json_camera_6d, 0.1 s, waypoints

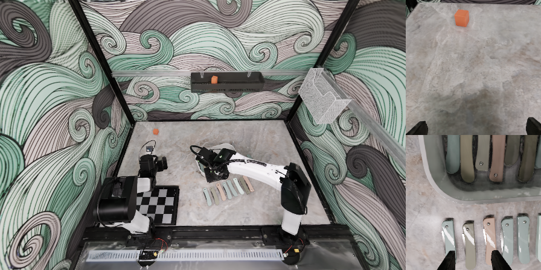R 55 209 821, -6 45 89, 97 -20 16, 35. L -271 141 948, -9 -32 94, 99 -11 6, 93. Camera 876, -1 -64 -76
{"right": {"position": [0.055, 0.209, 0.821], "rotation": [-0.250, -0.871, 0.422, 0.966, -0.199, 0.163], "gripper": 0.035}, "left": {"position": [-0.271, 0.141, 0.948], "rotation": [-0.083, -0.943, -0.323, 0.992, -0.108, 0.061], "gripper": 0.093}}

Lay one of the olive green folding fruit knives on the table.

{"right": {"position": [0.083, 0.183, 0.834], "rotation": [-0.312, -0.841, 0.442, 0.949, -0.250, 0.194], "gripper": 0.035}, "left": {"position": [-0.271, 0.141, 0.947], "rotation": [-0.082, -0.943, -0.323, 0.992, -0.107, 0.061], "gripper": 0.093}}
